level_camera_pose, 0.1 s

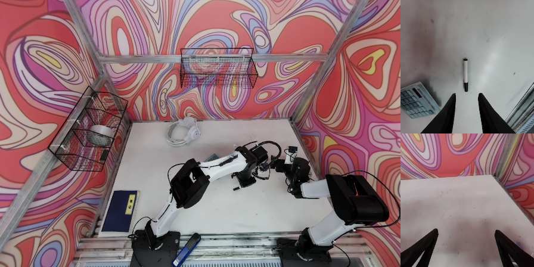R 426 793 489, 5 40 92, 100 5 -7, 93. L 199 786 352, 15 99 5, 33 -1 -94, 40. Camera 869, -1 77 64, 100 1 0
R606698372505540592600505493093 L550697338515599505533499406040

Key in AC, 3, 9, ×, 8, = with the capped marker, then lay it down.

L551700339512599504533500406041
